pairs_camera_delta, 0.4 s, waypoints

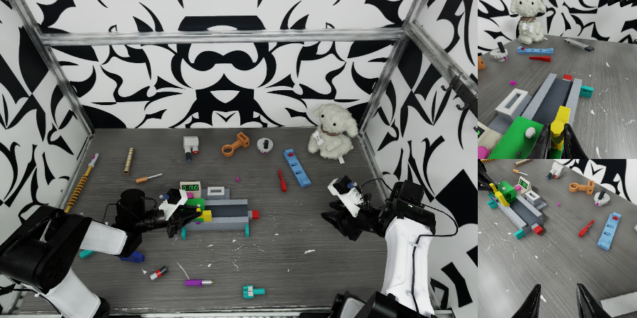R 241 137 754, -59 -4 81, 68 -58 46, 36. L -129 159 851, 90 -10 42, 36 72 -59, 11. Camera 861, 0 -64 -77

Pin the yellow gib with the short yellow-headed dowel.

R: rotation rx=+0.0 ry=+0.0 rz=-0.1 grip=-1 | L: position x=+1 y=+9 z=+9 rotation rx=-0.6 ry=-0.3 rz=+0.2 grip=-11
